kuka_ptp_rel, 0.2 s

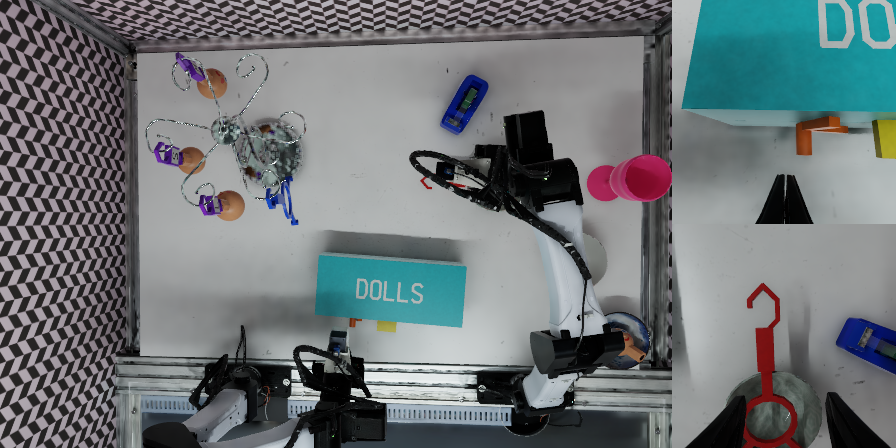R joints 9 125 120 -73 -18 -77, 451 -176 127, 11 32 -94, 99 -7 9, 56. L joints -89 81 43 -48 -39 -84, 111 81 70, 62 -5 -78, -7 -100 1, 0. Camera 377 -4 1071, -2 10 -99, -1 -100 -10

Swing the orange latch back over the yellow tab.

R: PTP_REL {A1 0.08, A2 0.04, A3 0.04, A4 -0.35, A5 0.13, A6 0.07}
L: PTP_REL {A1 0.12, A2 -0.08, A3 0.06, A4 -0.03, A5 0.28, A6 0.24}
